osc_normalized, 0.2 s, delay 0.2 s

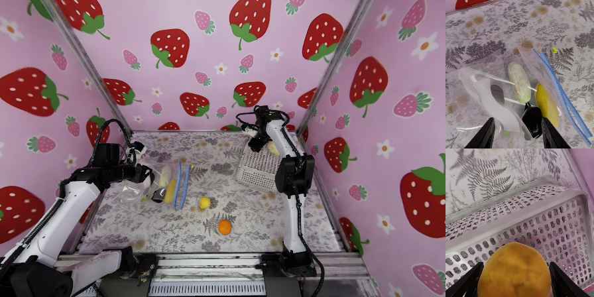R 517 -244 137, 30 1 -96, 73 -65 22, 77. L 326 277 202, 59 -21 -78, -35 -94 -1, 50. Camera -51 -55 796, 64 0 -77, -1 -100 0

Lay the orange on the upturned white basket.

[-0.165, 0.066, 0.112, 0.013, -0.022, -0.023, -0.66, 0.000, 0.000, 0.000, 0.000, 0.000, 0.000, -0.07]
